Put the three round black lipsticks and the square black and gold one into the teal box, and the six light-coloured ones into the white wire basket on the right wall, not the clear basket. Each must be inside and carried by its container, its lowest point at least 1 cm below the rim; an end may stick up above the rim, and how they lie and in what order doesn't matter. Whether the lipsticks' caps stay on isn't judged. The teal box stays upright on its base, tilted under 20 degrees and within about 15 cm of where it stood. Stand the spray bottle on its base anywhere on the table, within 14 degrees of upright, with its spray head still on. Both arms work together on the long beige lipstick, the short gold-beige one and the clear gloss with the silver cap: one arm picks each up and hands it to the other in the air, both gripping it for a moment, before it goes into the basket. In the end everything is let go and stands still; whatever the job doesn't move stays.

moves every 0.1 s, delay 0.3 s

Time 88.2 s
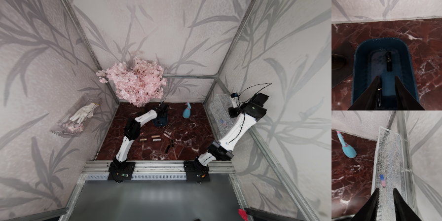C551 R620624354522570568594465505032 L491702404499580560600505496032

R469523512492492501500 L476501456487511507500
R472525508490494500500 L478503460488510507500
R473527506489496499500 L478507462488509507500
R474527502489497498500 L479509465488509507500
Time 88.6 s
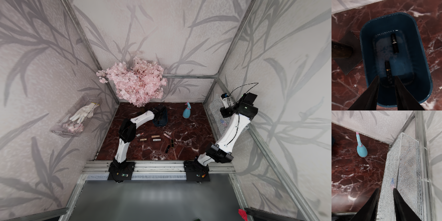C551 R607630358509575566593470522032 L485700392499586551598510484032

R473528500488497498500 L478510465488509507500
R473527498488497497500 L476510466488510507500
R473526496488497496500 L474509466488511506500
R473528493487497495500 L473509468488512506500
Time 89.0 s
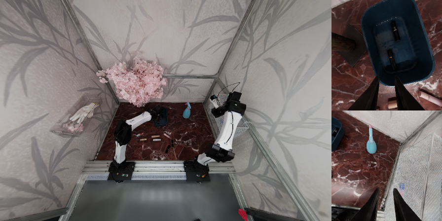C551 R596640362503583556590473535032 L481699383499590544596513475032

R473529490487497494500 L473510468488513506500
R474528488487496493500 L474511468488514506500
R474528487487495492500 L474512468488516505500
R474526488488495491500 L473512468488517505506
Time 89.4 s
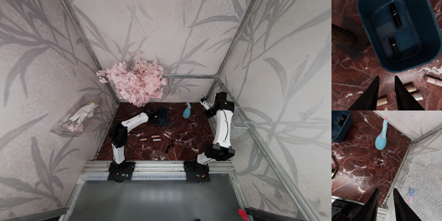C551 R584648363501589545585475547032 L475699376499593538592515465032

R474527489489495491500 L473512469488518504506
R474527492489496492500 L474513469488520504500
R475528495490497493500 L475514468488522503500
R474529501491499494500 L475515467488523502500
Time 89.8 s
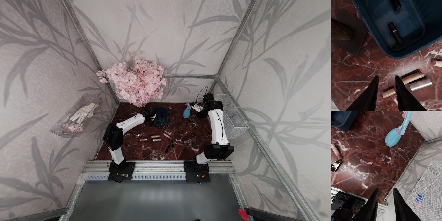C551 R573656361503594534576476560032 L468700369501595531586515451037

R474531504490499496500 L476515467489524501500
R474530508492500497500 L478514467490525500500
R474528509493501498500 L479514466490526500500
R476525507495502498500 L481514466491526499500
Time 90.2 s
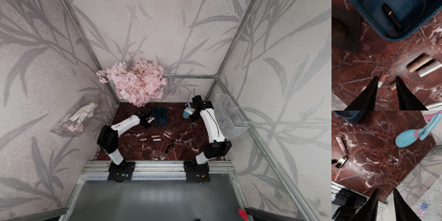C551 R561664360505596526570478568032 L460701363504597524575513435037

R477523506495502498500 L482515465491526498500
R480521505496502498505 L483516463491526497500
R481521503496502498505 L485515463492527496500
R481520503496502498500 L487515463493527494500
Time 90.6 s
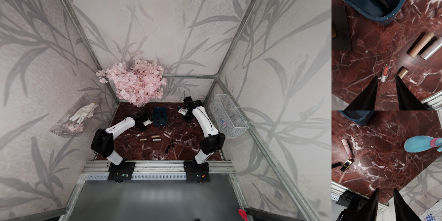C551 R551671363505598520567482572032 L454703356509598518558509419037

R481520502496502498500 L488515462493527494500
R481521501496501498500 L490515462494527493500
R481521501496501498500 L492515461495528492500
R480520499496501498500 L496513469495521493500
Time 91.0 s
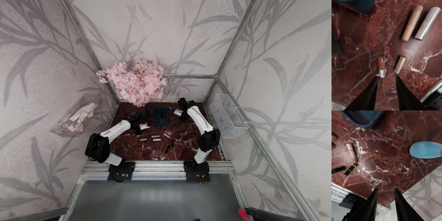C551 R543676364505599516565485574036 L448705348516598513539506408037

R480521498496501497500 L500510477495514495500
R480521498496501497500 L503508484495508496500
R480520497496501497500 L503509485494504497500
R481520497497502497500 L502509485493503497500
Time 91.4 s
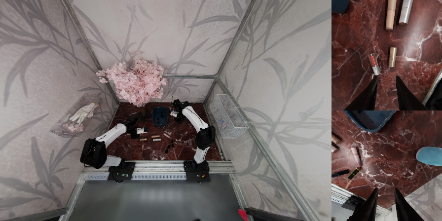C551 R536682364505599513563487576036 L446706341522597509520505402037

R481520496497502497500 L501509485493502497500
R481519496497501497500 L501507487494501498500
R481520495497501497500 L500505490495500499500
R482520494497501497500 L500503494497500500500
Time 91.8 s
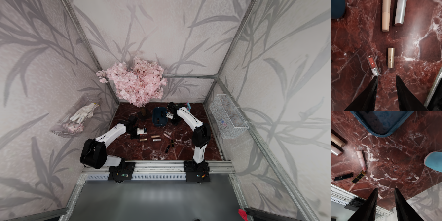C551 R528688363506599509561489578036 L446707340524597507516503401037

R481519494497501497500 L500502497
R481519493497501497500 L500502498
R482520492497501497500
R482520491497501497500
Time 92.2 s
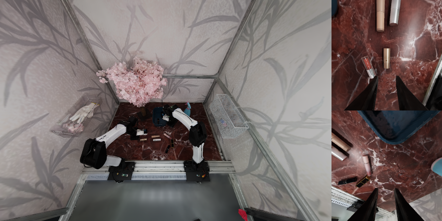C551 R520693361508599507559490580036 L446708338526597504516500401037

R483520490497501496500
R490515493498502497500
R491514493498502497500
R493512494499502497500
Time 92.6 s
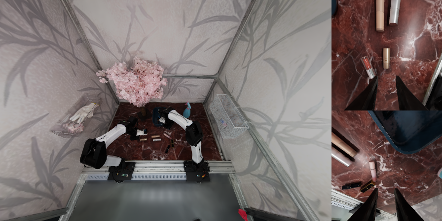C551 R513699358509599505557491582036 L446708338526597504516500401037

R493514493498502497500
R495512494498501497500
R497511494498502497500
R499509495498502497500
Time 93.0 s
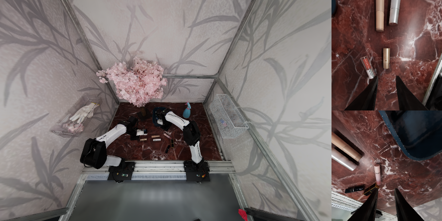C551 R509702356510599504556491582036 L446708338526597504516500401037

R498510494498502496500
R497511494498501496500
R497510494498501496500
R498509495498501497500
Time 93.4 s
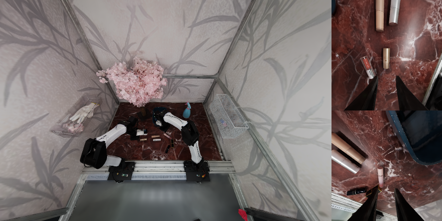C551 R507704355511599503556491582036 L446708338526597504516500401037

R500507497499502497500
R502506498499502498500
R503505498499502498500
R504504498499502498500
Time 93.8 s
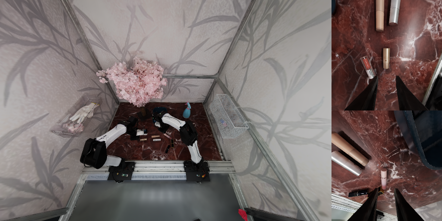C551 R505706353512599503555491583036 L446708338526597504516500401037

R505504498499502497500
R505504497498502497500
R505504497498501497500
R505504497498501497500
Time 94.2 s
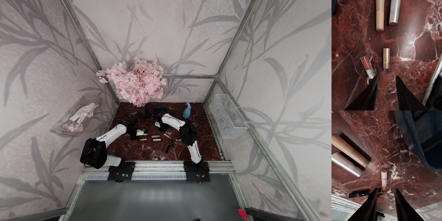C551 R505706354511599503556491582036 L446708338525597504516500401037

R504502498
R503501498
R502500499
hold
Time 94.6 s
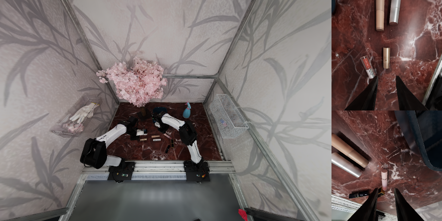C551 R505707353513599502557491582036 L446708338525597504516500401037

hold
hold
hold
hold
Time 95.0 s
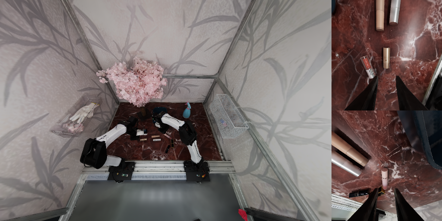C551 R506707352514599501557491582036 L446708338525597504516500401037

hold
R500508501 L501508502
R500517501 L502517503
R500525500 L503524503
R501529499 L505523506
R500523500 L505515509503501499500
R499519502 L505511510504501498500
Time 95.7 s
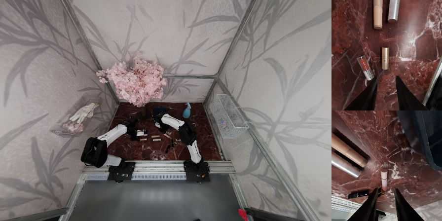C551 R506710353514599501557491582036 L446713337524597500516496401037

R498516502 L505510509504500498500
R500517501 L504511506504501499500
R501516500 L504510505503500499500
R501515500 L504508506503500499500
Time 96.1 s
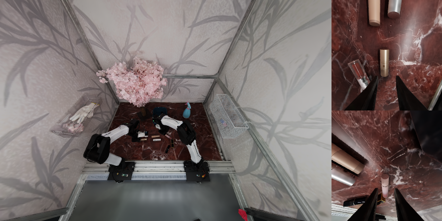C551 R506715352515599501557491582036 L447718337524597501516497401037

R501514500 L503507506503500499500
R501514500 L503508505
R501514499 L503507504
R501511499 L503505505
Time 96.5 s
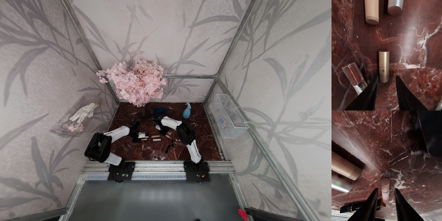C551 R506719353514599501557491582036 L447721337525597501515497401037

R501508499 L502501506
R502506499 L502500505
R502505498 L501499504
R502504499 L501499504
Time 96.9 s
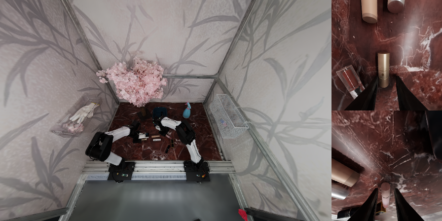C551 R506721353514599501557491582036 L448724337525597502515498401037

L501499503
L501499502
hold
hold
